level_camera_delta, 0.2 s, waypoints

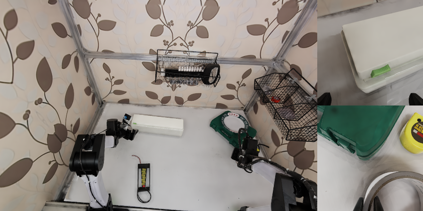R 474 827 410, 27 80 53, 89 0 -46, 11. L -173 810 584, 43 55 72, 86 -1 -50, 91. Camera 872, 1 72 70, 100 -1 0

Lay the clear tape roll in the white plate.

R501511493497499501489 L500500500500500500501
